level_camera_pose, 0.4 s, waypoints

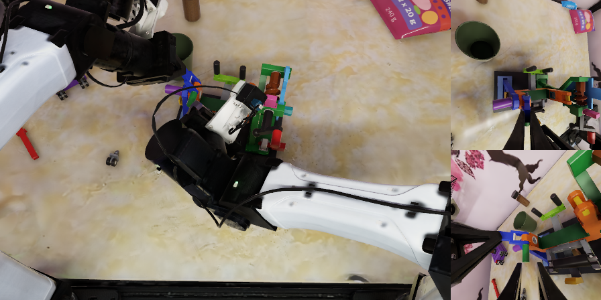R -47 550 316, -15 42 90, 68 70 -22, 22. L -87 522 383, 50 80 34, 87 -46 -18, 7. Camera 712, -1 91 41, 100 1 0
R488637329485542590568570478022 L478630346550580534587454482007

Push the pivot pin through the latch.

L475632346568567532573433487000
